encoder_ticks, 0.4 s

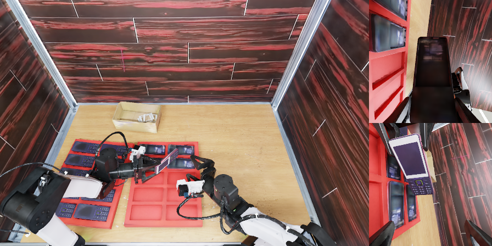R joints 38 62 12 39 0 -69, 264 -100 155, 78 60 -19, 36 -17 92, 88. L joints -23 95 29 52 55 -85, 277 36 135, 19 -97 -15, 15 -12 98, 53. Camera -109 -79 879, 63 1 -77, 0 -100 -1
2480,2748,2187,2489,2044,1262,88,1788,3130,2372,2642,2672,1084,53

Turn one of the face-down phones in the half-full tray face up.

2575,2947,2284,2635,2045,1123,89,1790,3134,2371,2761,2698,935,12
